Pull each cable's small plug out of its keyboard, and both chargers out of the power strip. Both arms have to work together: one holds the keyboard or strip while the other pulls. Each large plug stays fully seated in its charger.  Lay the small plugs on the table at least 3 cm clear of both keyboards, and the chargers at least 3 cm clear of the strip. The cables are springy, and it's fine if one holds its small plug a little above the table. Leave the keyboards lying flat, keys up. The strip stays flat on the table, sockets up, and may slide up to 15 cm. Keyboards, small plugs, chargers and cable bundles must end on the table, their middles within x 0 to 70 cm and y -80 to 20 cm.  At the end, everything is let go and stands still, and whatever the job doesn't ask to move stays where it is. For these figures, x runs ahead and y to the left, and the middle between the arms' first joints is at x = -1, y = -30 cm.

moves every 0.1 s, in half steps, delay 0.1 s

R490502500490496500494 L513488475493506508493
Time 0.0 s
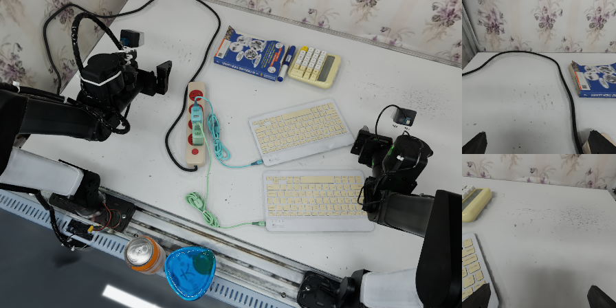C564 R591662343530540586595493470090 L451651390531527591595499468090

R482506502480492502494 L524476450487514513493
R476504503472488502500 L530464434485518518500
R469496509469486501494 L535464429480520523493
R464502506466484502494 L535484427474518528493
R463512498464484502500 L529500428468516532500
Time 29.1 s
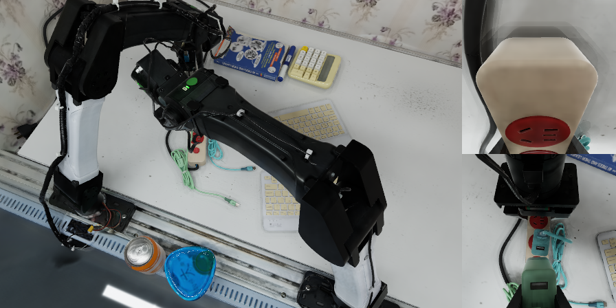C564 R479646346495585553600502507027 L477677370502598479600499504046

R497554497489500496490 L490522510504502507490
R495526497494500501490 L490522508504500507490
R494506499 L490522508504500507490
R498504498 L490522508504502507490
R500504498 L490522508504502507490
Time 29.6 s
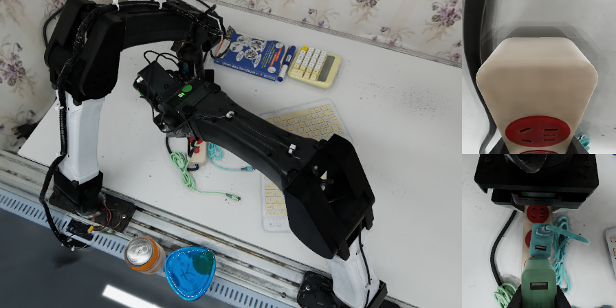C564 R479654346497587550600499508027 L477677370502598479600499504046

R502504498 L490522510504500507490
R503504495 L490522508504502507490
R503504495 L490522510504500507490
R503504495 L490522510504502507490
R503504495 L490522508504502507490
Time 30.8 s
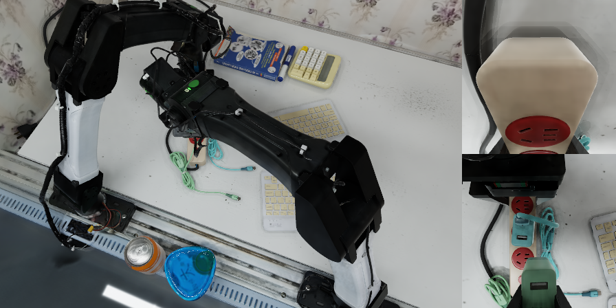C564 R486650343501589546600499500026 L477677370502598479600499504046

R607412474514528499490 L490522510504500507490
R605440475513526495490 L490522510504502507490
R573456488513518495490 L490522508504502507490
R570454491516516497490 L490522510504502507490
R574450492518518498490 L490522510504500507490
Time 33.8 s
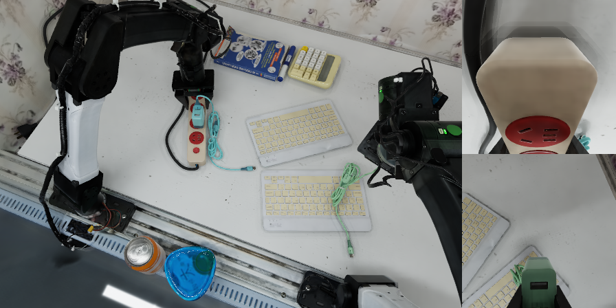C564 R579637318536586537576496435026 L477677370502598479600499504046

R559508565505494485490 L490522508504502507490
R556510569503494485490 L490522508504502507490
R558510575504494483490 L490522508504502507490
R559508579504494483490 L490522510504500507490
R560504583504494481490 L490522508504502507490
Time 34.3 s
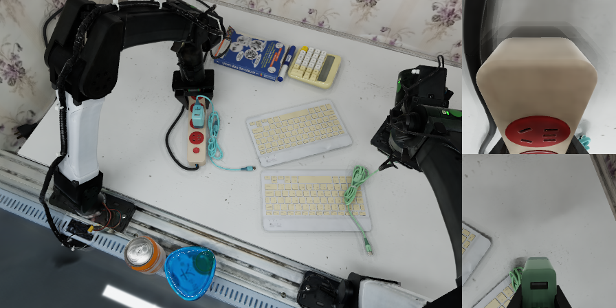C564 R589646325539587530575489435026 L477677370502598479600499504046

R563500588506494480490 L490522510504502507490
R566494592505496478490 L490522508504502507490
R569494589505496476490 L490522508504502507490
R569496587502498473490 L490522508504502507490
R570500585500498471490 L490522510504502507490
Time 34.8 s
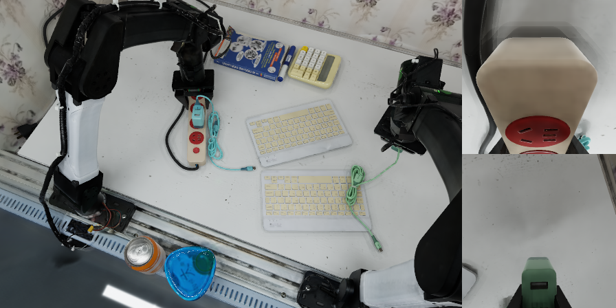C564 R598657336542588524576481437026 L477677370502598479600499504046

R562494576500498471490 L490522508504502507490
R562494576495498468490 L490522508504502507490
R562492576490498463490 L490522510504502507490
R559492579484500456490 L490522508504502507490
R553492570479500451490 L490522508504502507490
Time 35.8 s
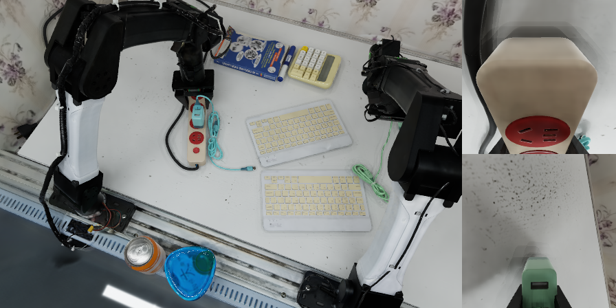C564 R612671360569572503564441451026 L477677370502598479600499504046

R527480537463500443490 L490522510504502507490
R525480538461500445490 L490522508504502507490
R520486534459500446490 L490522510504502507490
R514484517470500459490 L490522508504502507490
R506482501479500472490 L490522508504502507490
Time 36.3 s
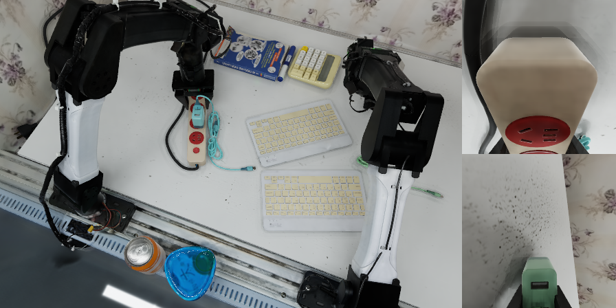C564 R616674370587549490543416466026 L477677370502598479600499504046

R500482492486500485520 L490522508504502507490
R500482498492500490520 L490522510504502507490
R500482502495500489518 L490522508504502507490
R501478504497498488500 L490522508504502507490
R501480504500498490500 L490522510504502507490
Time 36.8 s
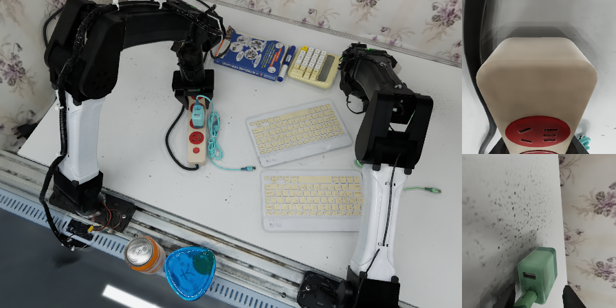C564 R616674369589543486538412472045 L477677370502598479600499504046

R499482506500498492500 L490522508504502507490
R473468508 L490522508504502507490
R447454512 L490522508504502507490
R427438504503496503500 L490522508504502507490
R417432488502494508500 L490522510504502507490
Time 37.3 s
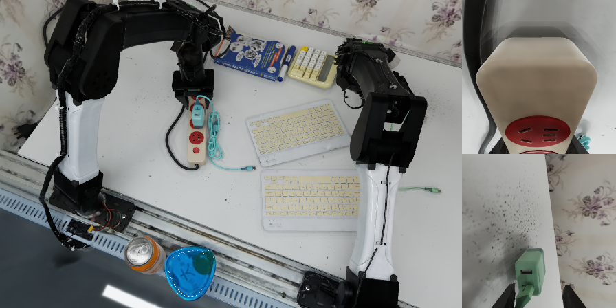C564 R612668372591540489535411470045 L477677370502598479600499504046

R420422463502490518500 L490522508504502507490
R428394451510488528500 L490522508504502507490
R428388455520486533500 L490522508504502507490
R426400471528486535500 L490522508504502507490
R428442481523486532500 L490522508504502507490
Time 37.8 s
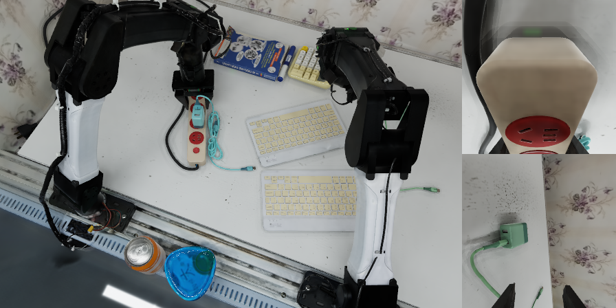C564 R597652365589546497544414473045 L477677370502598479600499504046

R420486483516484533500 L490522508504502507490
R414506480511484532500 L490522508504502507490
R410504481514484534500 L490522508504502507490
R406494482520484534500 L490522508504502507490
R404490483522486534500 L490522508504502507490
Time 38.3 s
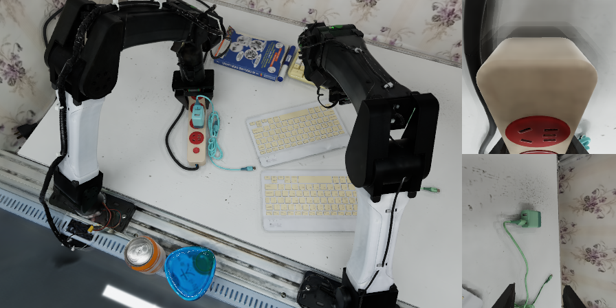C564 R581649361582557509557422474045 L477677370502598479600499504046

R404492483522488536500 L490522510504502507490
R432496491519492529500 L490522508504502507490
R431500487517492529505 L490522508504502507490
R427500484517492531505 L490522510504502507490
R411496479518490533500 L490522510504502507490
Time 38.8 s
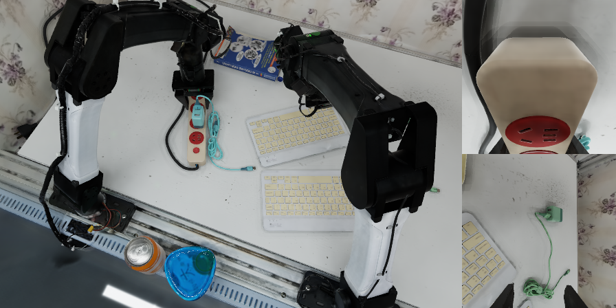C564 R566648357573565520568431475048 L477677370502598479600499504046

R427492486517492529500 L490522510504502507490
R427492486517490529500 L490522508504502507490
R427496484517490531500 L490522508504502507490
R413496478518488533500 L490522508504502507490
R427494486515492529500 L490522508504502507490
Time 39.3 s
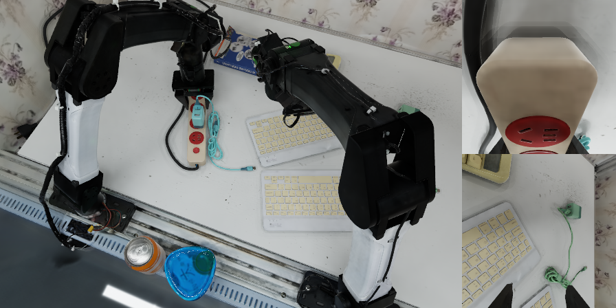C564 R553648354565571529576440477050 L477677370502598479600499504046

R424492488515492531500 L490522508504502507490
R423496484515492531500 L490522508504502507490
R412496481516488533500 L490522508504502507490
R429492483513490530500 L490522508504502507490
R425490486513490532500 L490522508504502507490
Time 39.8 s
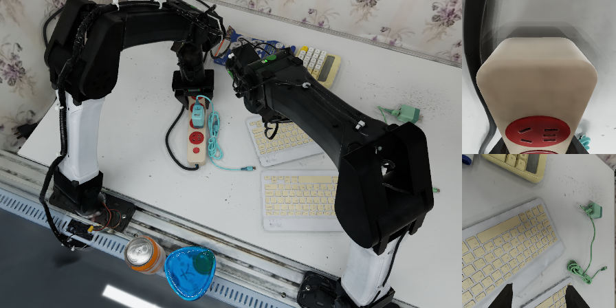C564 R538648350554575538584449480050 L477677370502598479600499504046

R423492484513490532500 L490522508504502507490
R409494479516488533500 L490522510504502507490
R425494484513490530500 L490522510504502507490
R423492486513490532500 L490522510504502507490
R421492487514490534500 L490522510504502507490
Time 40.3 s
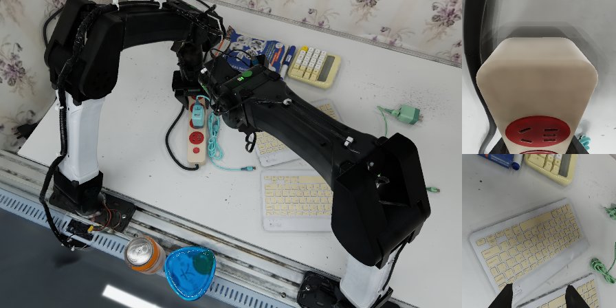C564 R524649347544577547590459484050 L477677370502598479600499504046

R410492483514486536500 L490522508504502507490
R393492481515484538500 L490522508504502507490
R390492486515482538500 L490522508504502507490
R393492489515484538500 L490522508504502507490
R394496495515484538505 L490522508504502507490
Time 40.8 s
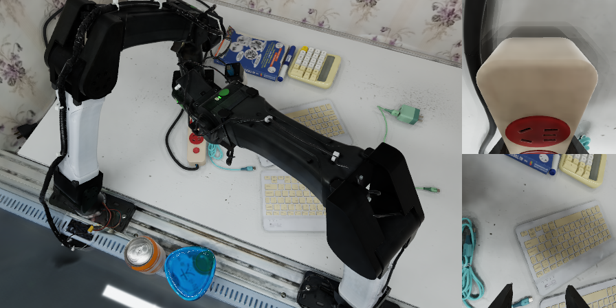C564 R508649343530578555595471490050 L477677370502598479600499504046

R393500497513484538505 L490522508504502507490
R397504498512484536500 L490522510504502507490
R420508501509488531500 L490522510504502507490
R429512504506490527500 L490522508504502507490
R437516504503490524500 L490522508504502507490
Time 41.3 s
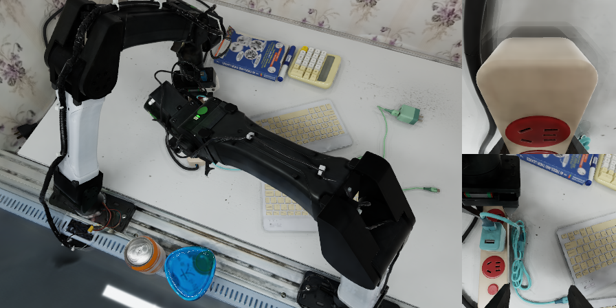C564 R493648342514576564599485496054 L477677370502598479600499504046

R439516501503490522500 L490522510504502507490
R441512501503488522500 L490522508504502507490
R445510502502490520500 L490522508504502507490
R453508502502490518500 L490522508504502507490
R457510501500492516500 L490522510504502507490
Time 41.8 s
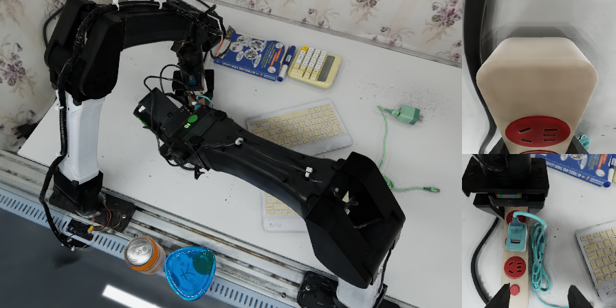C564 R485650342507574566600491500054 L477677370502598479600499504046

R457506501502492518500 L490522508504502507490
R457504501502492518500 L490522508504502507490
R457502501502490518500 L490522508504502507490
R464504502500492516500 L490522508504502507490
R472504502499492515500 L490522508504502507490
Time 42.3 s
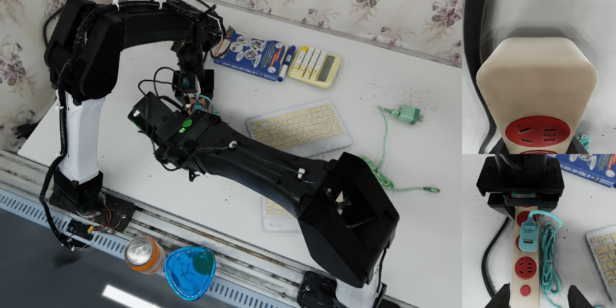C564 R482650342504573568600494501054 L477677370502598479600499504046

R476506501499494513500 L490522510504502507490
R476504501499494513500 L490522510504502507490
R478504501498494511500 L490522510504502507490
R478504501498494511500 L490522508504502507490
R482504500498494511500 L490522510504502507490
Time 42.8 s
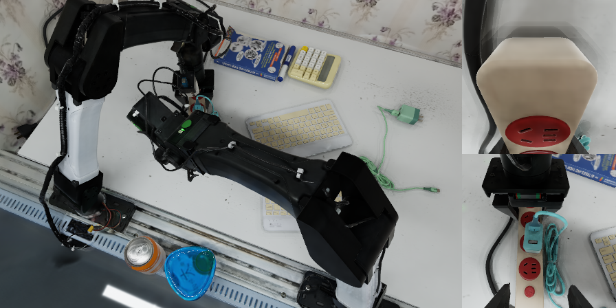C564 R480651342502573568600496502054 L477677370502598479600499504046

R487504499497496507500 L490522508504502507490
R494504499 L490522508504502507490
L490522508504502507490
L490522508504502507490
L490522510504502507490
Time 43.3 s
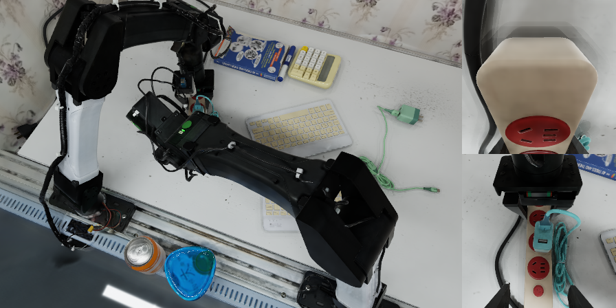C564 R478651342497574567600500504054 L477677370502598479600499504046

L490522508504502507490
L490522508504502507490
L490522508504502507490
L490522510504502507490
L490522508504502507490
R504514518502506500500 L490522508504502507490
R504530536502512500500 L490522508504502507490
R502548553502512500486 L490522508504502507490
R505550567504512501486 L490522510504502507490
R505540567505510505491 L490522508504502507490
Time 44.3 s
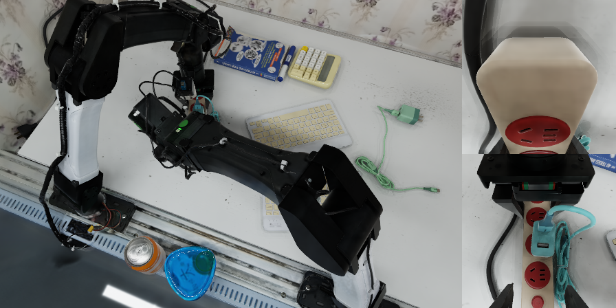C564 R478659346501576565600497502045 L477677370502598479600499504046

R498530564508506507500 L490522508504502507490
R492518555508502507500 L490522510504502507490
R488514546508500507500 L490522508504502507490
R489504531506498507493 L490522508504502507490
R488494521506498507493 L490522508504502507490
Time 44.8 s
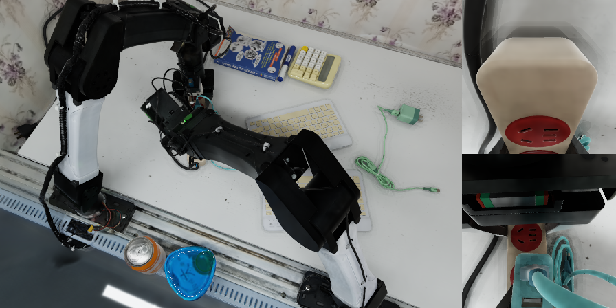C564 R480668355504575566600497498038 L477677370502598479600499504046

R489488515505498505500 L490522508504502507490
R492488510503500505500 L490522510504502507490
R494488510 L490522508504502507490
R494490510 L490522508504502507490
R495490507 L490522510504502507490
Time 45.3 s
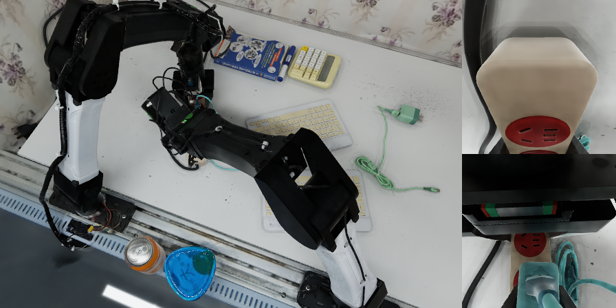C564 R479668356502575566600498498033 L477677370502598479600499504046

R497496505 L490522508504502507490
R500500502500500500466 L490522508504502507490
R500500500500500500466 L490522508504502507490
R498500500500500500475 L490522510504502507490
R498500500500500500475 L490522510504500507490
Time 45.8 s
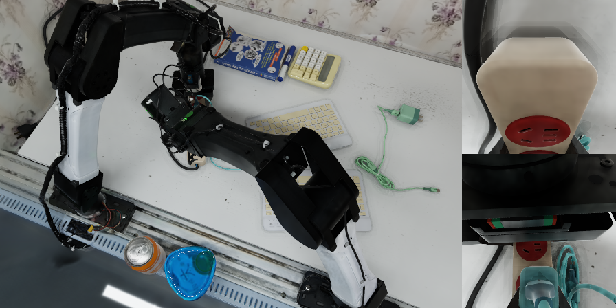C564 R479667357502574567600499498026 L477677370502598479600499504046

R498500500500500500475 L490522508504500507490
L490522508504502507490
L490522508504502507490
R500474500501506506490 L490522508504502507490
R500448500501512512490 L490522508504500507490
R500432500500498500490 L490522508504500507490
R498416498503484487490 L490522508504502507490
R500414500506496499490 L490522510504502507490
R500412502511512512490 L490524512506500507490
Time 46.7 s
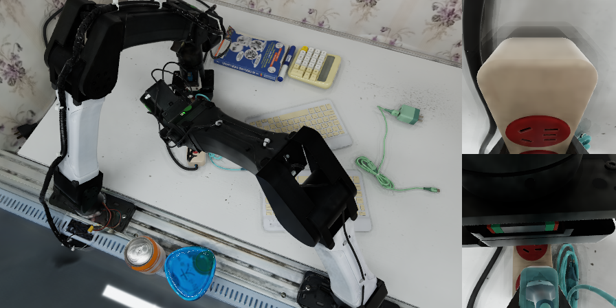C564 R479666357502578563600499499026 L477677370502598478600499504046

R503414505513504503490 L491524514506500507490
R504414507514490491490 L491526516508500507490
R502416508516500498490 L492526518508500507490
R504416509517514511490 L490528519508500508490
R504416509516510509490 L490528519508500508490
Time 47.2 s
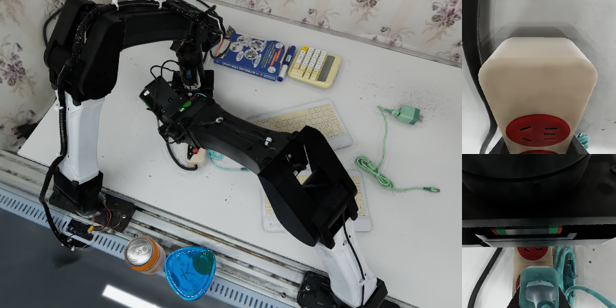C564 R479666356502579561600498500026 L477676369502597477600499504046

R502418510517504502490 L490528521508500508490
R502418510517502502490 L490528521508500508490
R502418510517502502490 L490528521510500508490
R502418510517502502490 L490528521510500508490
R502418510517502502490 L490528521510500508490
R502418510517504502490 L490528521510500508490
R502420510517504504490 L490528521510500508490
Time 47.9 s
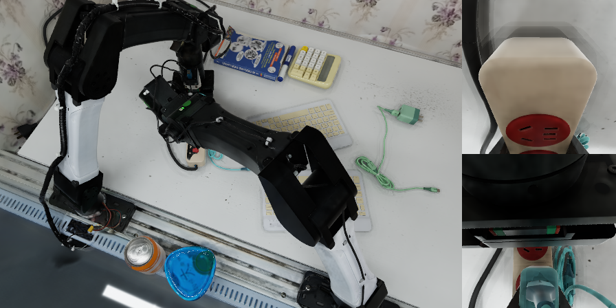C564 R479665356502580561600498499026 L478676369502597477600499504046

R503424512517504504490 L489530523510500508490
R502436510517504504490 L488528521508500508490
R503494497 L490522512504500507490
R502562489488498492490 L490522512504498507490
R499590488481496490490 L490522512504498507490
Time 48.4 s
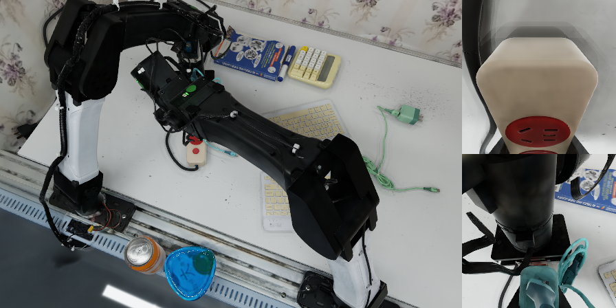C564 R479644359500569573600504496026 L477677370501598479600499503046

R497584488482496492490 L490522512504500507490
R498564490487496495490 L490522512504498507490
R494530493492496500490 L490522512504500507490
R493502497 L490522512504500507490
R492490502 L490522512504498507490
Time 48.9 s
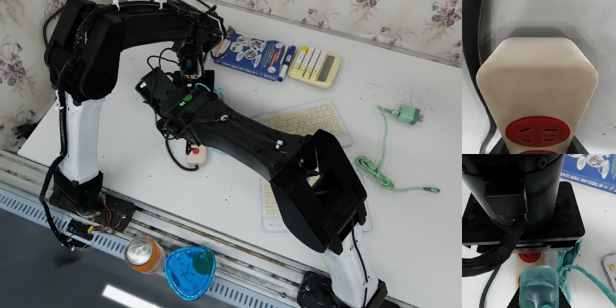C564 R480656357503574567600498497026 L477677370501598479600499503046

R495490503 L490522512504498507490
R497488505 L490522512504500507490
R497490505 L490522512504500507490
R498490502 L490522512504498507490
R498490502 L490522512504498507490
R500488502504500501490 L490510512504500507516
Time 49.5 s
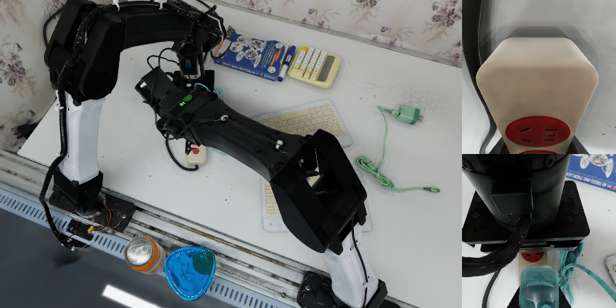C564 R479656357502575566600499498026 L477677370501598479600499503046

R504486501506498501490 L490498512504500507516
R506486501508498500490 L489470517504500507516
R512486497508496500490 L493428516
R514480499510498500490 L478400521510502498500
R515472501513498501490 L457396520514504497500
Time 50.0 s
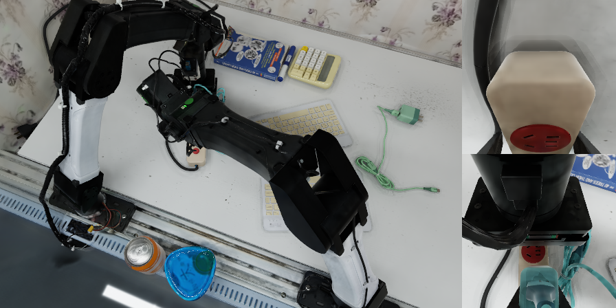C564 R479657357501574567600499500026 L477676373498598481600502502062

R511470504511498502490 L450414507510502500500
R514474509511500502490 L436420508518506498500
R516476517508502500490 L426432506522510499500
R519480520508502500490 L412436509526514498500
R518482516506502501490 L436440518526510496500
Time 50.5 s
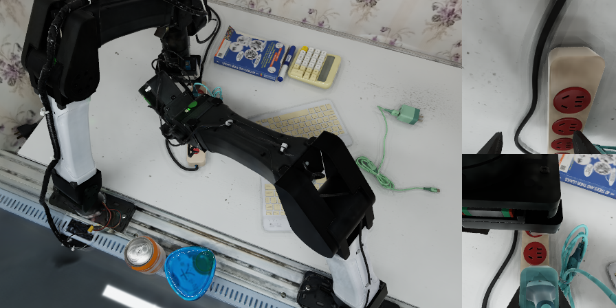C564 R479655358498571570600500503026 L467666375498599489600502499062

R520484526506502501490 L440440526529512493500
R520488534 L438442524531514493500
R521490540 L421440524534516495500
R516492535 L438442524532512495500
R516500535501500506490 L441442528534514495500
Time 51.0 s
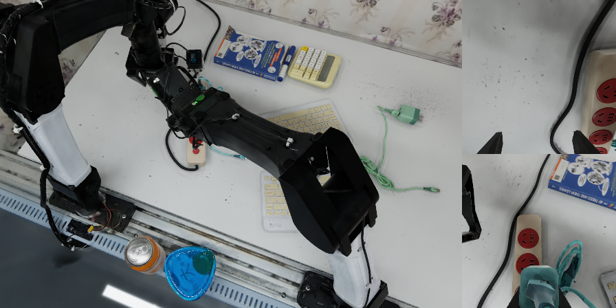C564 R482653362499570572600499502026 L452660377499600502600501494062

R518514533498500509490 L440444526534518495500
R522524536496500511490 L426442525536518494500
R519526529496500509490 L440444524532514495500
R532540526494498518490 L466450522526512496500
R544558525490498527490 L487462517520512496500
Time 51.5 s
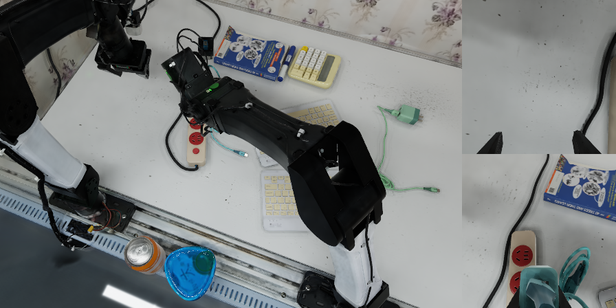C564 R486652369495569572600506501026 L439654380501599516599501487062

R555564525488496538490 L494470512514508497500
R554540533492498549490 L497470507513504495500
R534510533499496558490 L499470506513502495500
R515488531502494565490 L499468506511500495500
R507478529503492567490 L499468506511500495500
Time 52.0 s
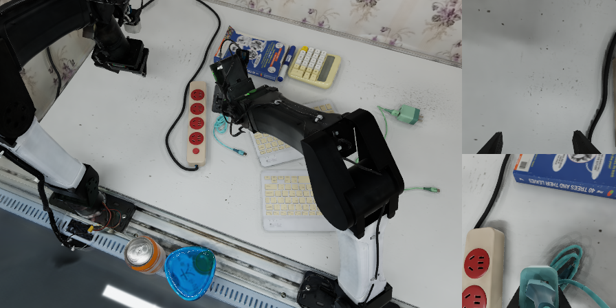C564 R499668373482574565597526498026 L438654381501598519598502482062

R508480529503492567490 L499468506511498495500
R514488528500494566490 L501470506511498495500
R516494525500494566490 L501478506507498496500
R514500526500494566490 L503488505
R514510526500494564490 L503496505
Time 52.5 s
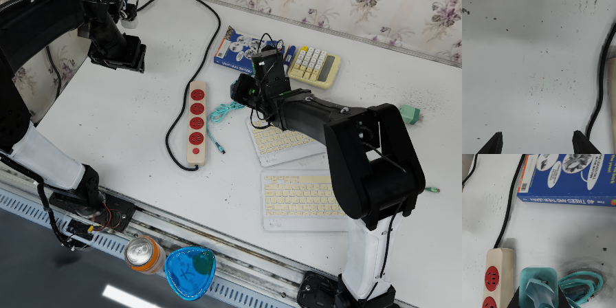C564 R506666380456562565581559498026 L437651381502597523598502483062

R513522522500494564490 L503496505
R512526518498494564490 L503498503
R505524511499494562490
R498520509501494561490
R494510501502494545490
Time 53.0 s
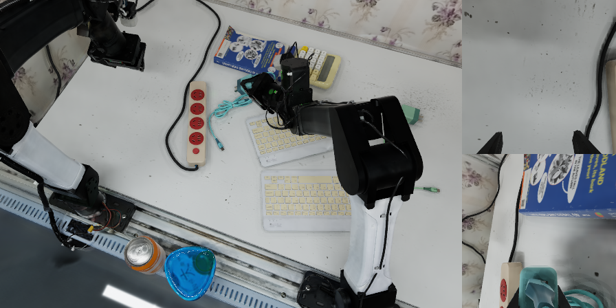C564 R510671385438543566554584497026 L438650382503597524598502483062

R493504495503494530490
R494498491502494518522
R496500491500496510522
R499512488497496507519
R501520487495498503500
